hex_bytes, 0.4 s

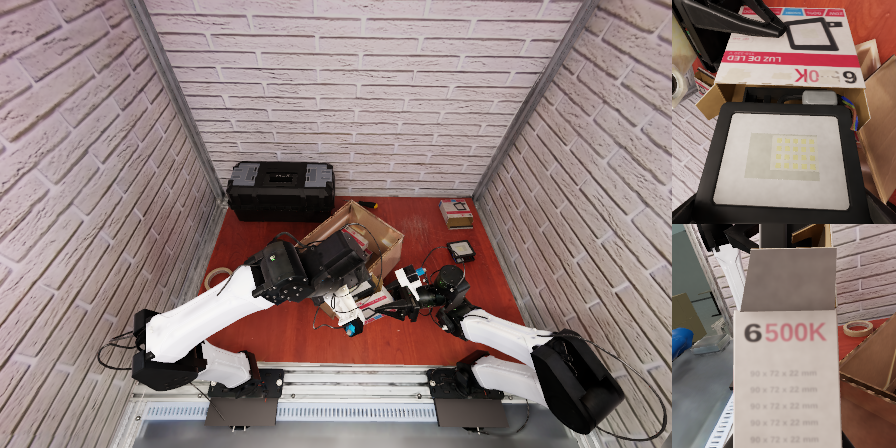R 120 672 282, -99 1 -13, -12 22 97, 37. L 32 562 294, 40 80 44, -82 53 -22, 90. Camera 893, 1 78 63, 100 -2 0

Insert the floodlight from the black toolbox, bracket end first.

8008008008008008009FA8107F381E80080080076B
